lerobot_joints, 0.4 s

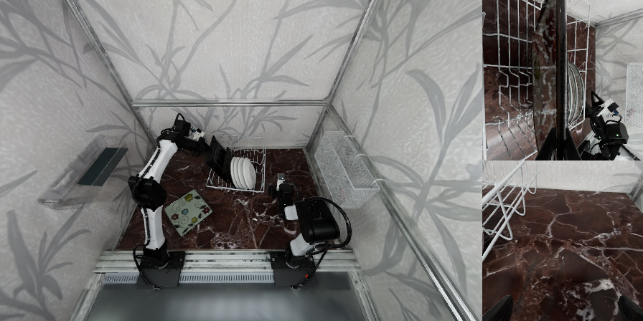R joints 6 91 20 45 10 -1, 376 -291 77, 90 -7 -44, -4 -100 8, 94. L joints -11 123 128 -62 42 -28, 478 98 267, 27 -73 -63, -5 -66 75, 7. Camera -127 -72 905, 64 1 -77, 0 -100 -1
{"right_j1.pos": 6.0, "right_j2.pos": 90.9, "right_j3.pos": 19.8, "right_j4.pos": 44.8, "right_j5.pos": 9.8, "right_j6.pos": -0.8, "right_grip.pos": 100, "left_j1.pos": -11.0, "left_j2.pos": 122.5, "left_j3.pos": 127.8, "left_j4.pos": -62.4, "left_j5.pos": 41.7, "left_j6.pos": -28.1, "left_grip.pos": 7}

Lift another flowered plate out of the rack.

{"right_j1.pos": 6.0, "right_j2.pos": 90.9, "right_j3.pos": 19.8, "right_j4.pos": 44.8, "right_j5.pos": 9.8, "right_j6.pos": -0.8, "right_grip.pos": 100, "left_j1.pos": -11.3, "left_j2.pos": 121.3, "left_j3.pos": 127.1, "left_j4.pos": -61.1, "left_j5.pos": 44.4, "left_j6.pos": -27.8, "left_grip.pos": 0}
